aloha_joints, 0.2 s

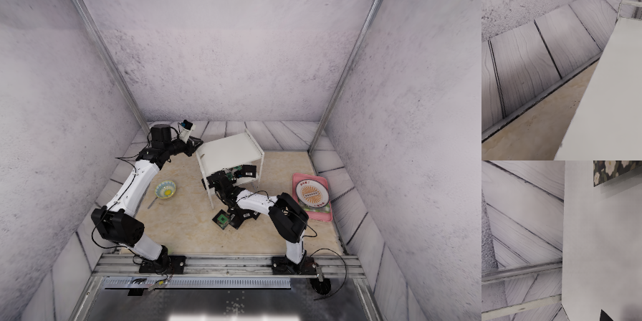R joints 53 107 72 13 28 99, 392 74 199, 87 37 -33, -30 -14 -94, 50. L joints -10 93 97 -29 32 13, 450 143 372, 69 -64 -35, -68 -73 0, 12. Camera -129 -63 893, 66 1 -75, 1 -100 0
[-0.168, 1.621, 1.694, -0.508, 0.551, 0.226, 0.14, 0.924, 1.862, 1.259, 0.224, 0.481, 1.731, 0.57]

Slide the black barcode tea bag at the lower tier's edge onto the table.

[-0.168, 1.633, 1.669, -0.575, 0.545, 0.228, 0.14, 0.995, 1.796, 1.187, 0.027, 0.541, 1.809, 0.58]
